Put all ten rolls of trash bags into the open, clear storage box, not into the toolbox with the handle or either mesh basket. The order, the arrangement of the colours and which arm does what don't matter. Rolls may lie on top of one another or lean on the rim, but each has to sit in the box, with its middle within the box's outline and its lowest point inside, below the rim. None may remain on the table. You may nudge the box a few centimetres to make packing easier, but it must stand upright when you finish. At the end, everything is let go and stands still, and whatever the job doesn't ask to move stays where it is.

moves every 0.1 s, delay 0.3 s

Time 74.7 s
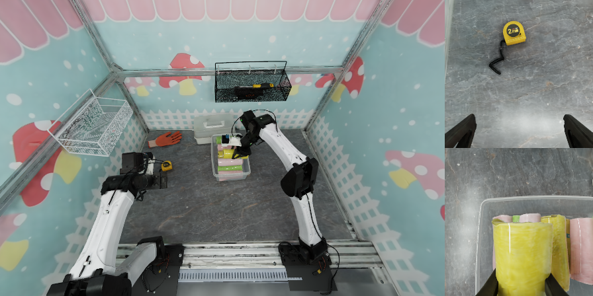C552 R509664368448585494490501599036 L428662330496587549600501507093

hold
R492504501505500495490
R484507502511501490490
R483515501511501488490
R483520499508501488490
R491528498500502491490
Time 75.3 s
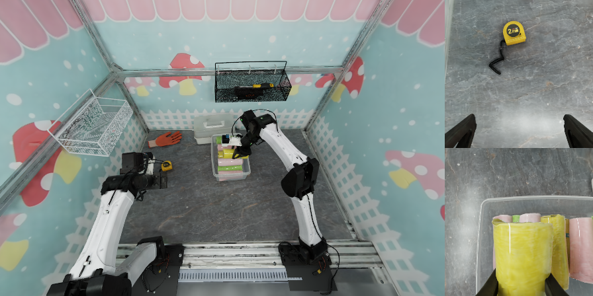C552 R509664368449586495490500599036 L428662330496587549600501507093

R499535499493504493490
R504542497487504494490
R504549495484504494490
R503551493483503495490
R502545492484503496490
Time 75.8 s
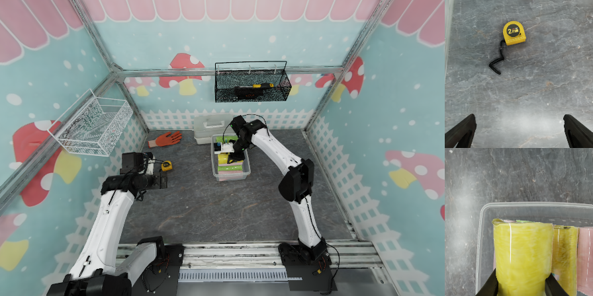C552 R504670364457590497486497599037 L428662330496587549600501507093

R501532493488502497515
R500524495491502498515
R501520496493502498513
R501519497493502498500
R501508499498502498500
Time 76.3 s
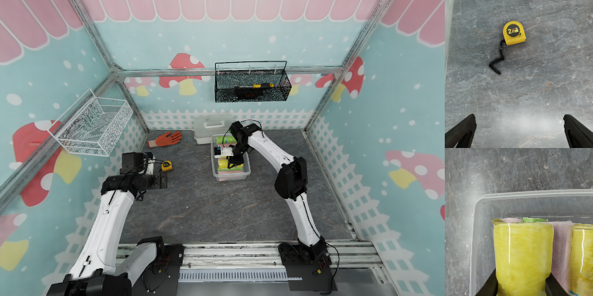C552 R504680363460591487487508599043 L428662330496587549600501507093

R501496501504502498500
R504485500506506498500
R506473499509509498500
R512457495511521498500
R516450492511532498500
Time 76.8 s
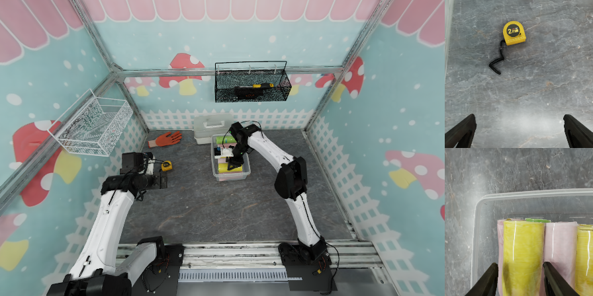C552 R505681362460590486488510599050 L428662330496587549600501507093

R520454490510541499500
R519458493509547501500
R521466498509550504513
R524470501508553506513
R528472504509552508538
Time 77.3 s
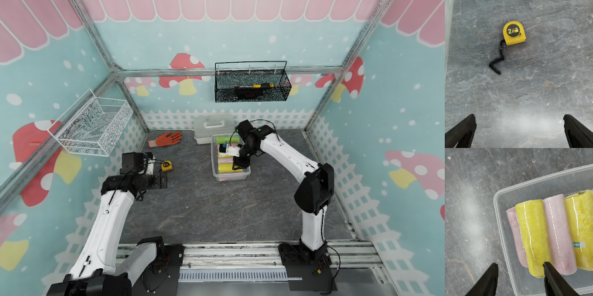C552 R512666355460592504517503599050 L428662330496587549600501507093

R531471506509550510531
R531476509509542510518
R530481511509534509500
R519488513507523505500
R511493515506515503500
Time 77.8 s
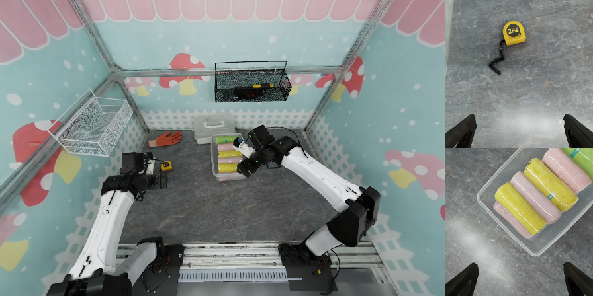C552 R524656349465589531567501574093 L428662330496587549600501507093

R505494516506510501500
R503496514505507500500
R503496512505506500500
R503496512505505500500
R502497510504504500500
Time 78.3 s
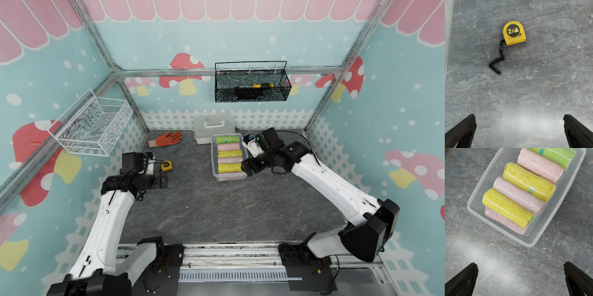C552 R529653349467586539580504560094 L428662330496587549600501507093

R502498507503502499500
R501500504
hold
hold
hold
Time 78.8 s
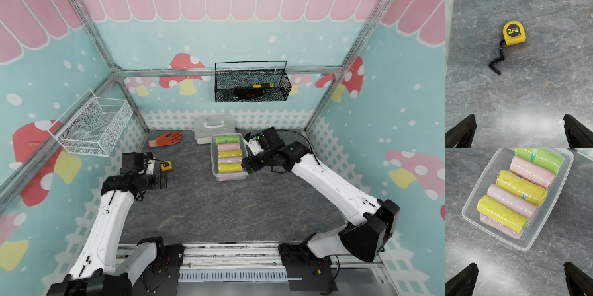C552 R530651352469584545583501556094 L428662330496587549600501507093

hold
hold
hold
hold
hold
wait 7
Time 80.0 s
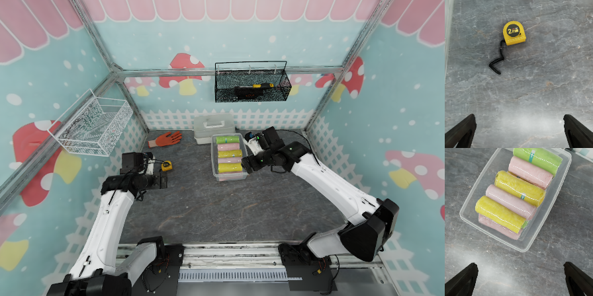C552 R530652353469584545583501556094 L428662330496587549600501507093

hold
hold
hold
hold
hold
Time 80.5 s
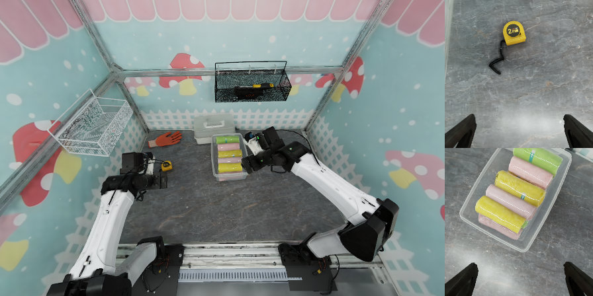C552 R530652353469584545583501556094 L428662330496587549600501507093

hold
hold
hold
hold
hold
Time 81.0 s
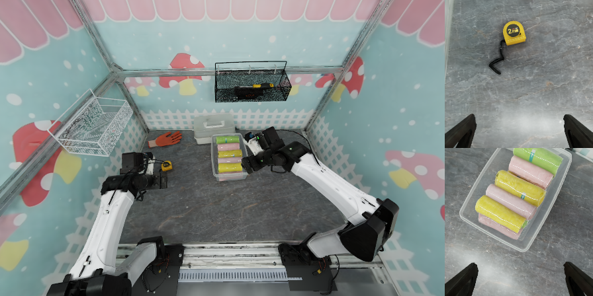C552 R530652353469584545583500556094 L428662330496587549600501507093

done
